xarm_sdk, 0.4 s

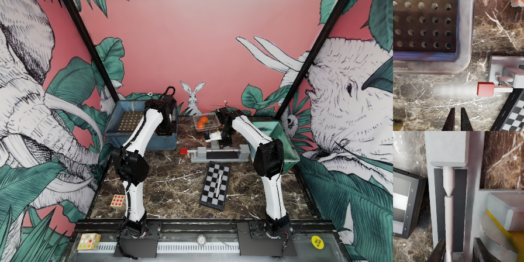R 410 -101 116, 3 14 -99, 100 3 4, 33. L 403 188 216, 19 -1 -98, 5 -100 2, 8. Camera -120 43 879, 64 0 -77, 0 -100 0
right.set_servo_cartesian([410.4, -100.8, 116.0, 177.8, -8.3, 92.1])
right.set_gripper_position(298)
left.set_servo_cartesian([403.3, 187.8, 216.3, 178.7, -11.2, 3.3])
left.set_gripper_position(68)

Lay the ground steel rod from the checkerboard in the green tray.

right.set_servo_cartesian([356.6, -103.1, 121.7, 182.2, -4.0, 68.3])
right.set_gripper_position(308)
left.set_servo_cartesian([452.9, 290.9, 239.7, 178.4, -19.8, 1.0])
left.set_gripper_position(131)
